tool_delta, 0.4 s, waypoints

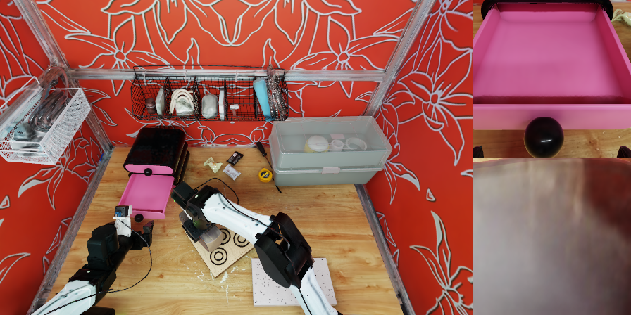R -122 799 373, -12 98 16, 72 -2 69, 65. L -340 772 380, 6 46 89, 100 0 -7, 92. Camera 877, 0 75 66, 100 1 0

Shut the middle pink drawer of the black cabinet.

R484499532500492500459 L500500500500500500501
